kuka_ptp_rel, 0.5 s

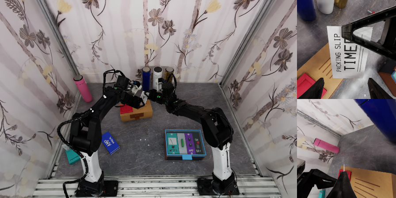R joints 31 120 85 17 -19 48, 493 59 181, 59 74 -31, 30 -56 -77, 1. L joints -15 109 91 -41 28 8, 434 106 156, 30 -56 -77, -58 -75 32, 74. Camera -116 62 882, 62 -2 -78, -1 -100 1

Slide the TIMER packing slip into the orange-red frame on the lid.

R: PTP_REL {A1 -0.01, A2 0.03, A3 -0.02, A4 -0.05, A5 0.03, A6 -0.12}
R: GRIP(0.0)
L: PTP_REL {A1 -0.37, A2 0.65, A3 -0.17, A4 0.98, A5 -0.19, A6 -0.36}
L: GRIP(73.9)
